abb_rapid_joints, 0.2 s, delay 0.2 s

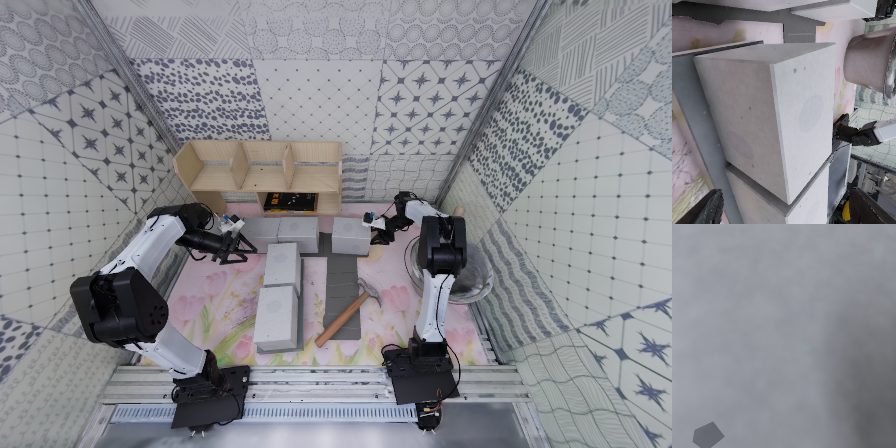R joints -7 124 93 -52 -38 -84, 443 -247 63, 14 60 -78, 98 -18 4, 56. L joints 2 101 87 -82 48 14, 312 198 202, -4 -76 -64, -12 -64 76, 70. Camera -75 -44 804, 63 -6 -78, -10 -100 0
T_ROB_R: MoveAbsJ [-7.5,123.6,93.0,-52.3,-37.8,-83.9], vmax, fine, tool0;
T_ROB_R: g_MoveTo 56.2;
T_ROB_L: MoveAbsJ [2.3,100.5,87.0,-81.9,48.4,13.6], vmax, fine, tool0;
T_ROB_L: g_MoveTo 69.7;

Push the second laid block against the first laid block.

T_ROB_R: MoveAbsJ [-7.3,124.4,93.4,-53.7,-38.3,-84.2], vmax, fine, tool0;
T_ROB_R: g_MoveTo 55.7;
